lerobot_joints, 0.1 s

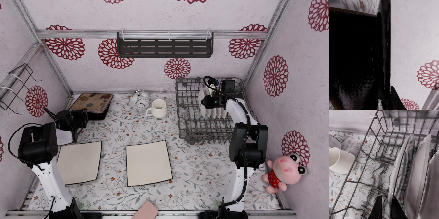R joints -6 120 98 -31 -28 -9, 540 -274 156, 59 41 -70, 33 -91 -26, 15. L joints 15 125 60 45 18 -82, 544 397 73, 95 -7 -31, 31 -4 95, 18. Camera -112 -56 896, 63 0 -78, 0 -100 0
{"right_j1.pos": -5.6, "right_j2.pos": 119.6, "right_j3.pos": 98.5, "right_j4.pos": -31.4, "right_j5.pos": -27.9, "right_j6.pos": -9.1, "right_grip.pos": 16, "left_j1.pos": 15.0, "left_j2.pos": 125.2, "left_j3.pos": 59.9, "left_j4.pos": 45.0, "left_j5.pos": 18.0, "left_j6.pos": -82.3, "left_grip.pos": 19}

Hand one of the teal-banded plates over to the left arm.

{"right_j1.pos": -5.6, "right_j2.pos": 120.7, "right_j3.pos": 99.4, "right_j4.pos": -31.8, "right_j5.pos": -28.9, "right_j6.pos": -10.1, "right_grip.pos": 15, "left_j1.pos": 15.4, "left_j2.pos": 126.4, "left_j3.pos": 59.4, "left_j4.pos": 41.6, "left_j5.pos": 17.7, "left_j6.pos": -82.0, "left_grip.pos": 20}
